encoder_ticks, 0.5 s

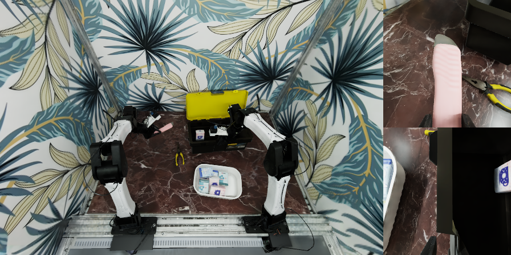R joints 15 117 104 -71 -29 -78, 380 -113 142, -6 50 -87, 100 9 -2, 16. L joints 6 111 88 -43 44 49, 453 237 147, 35 -66 -66, -82 -56 13, 27. Camera -109 59 880, 63 -2 -78, -1 -100 2
2222,3379,3236,1236,1719,1165,16,2118,3314,3045,1560,2552,2609,27

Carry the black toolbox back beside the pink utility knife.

2222,3371,3203,1286,1723,1166,0,2118,3314,3045,1560,2552,2609,14
